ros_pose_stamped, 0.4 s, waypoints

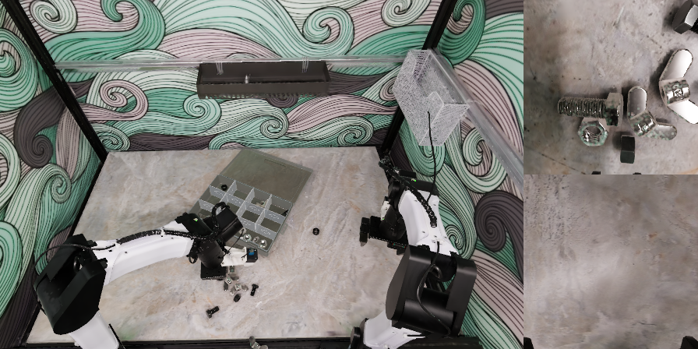R 247 -387 118, -1 1 -100, -30 -95 0, 93. L 222 57 58, 9 -10 -99, -99 -6 -9, 22. Camera -131 -66 881, 65 0 -76, -2 -100 -2
right_pose: {position: {x: 0.2471, y: -0.3868, z: 0.1178}, orientation: {x: -0.988, y: 0.154, z: 0.005, w: 0.003}}
right_gripper: {position: 0.0926}
left_pose: {position: {x: 0.2218, y: 0.0566, z: 0.0579}, orientation: {x: 0.724, y: -0.687, z: 0.066, w: 0.004}}
left_gripper: {position: 0.0219}

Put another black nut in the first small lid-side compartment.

right_pose: {position: {x: 0.2472, y: -0.3868, z: 0.1179}, orientation: {x: -0.988, y: 0.153, z: 0.005, w: 0.003}}
left_pose: {position: {x: 0.2153, y: 0.0648, z: 0.0162}, orientation: {x: 0.719, y: -0.695, z: -0.001, w: -0.003}}
left_gripper: {position: 0.0212}
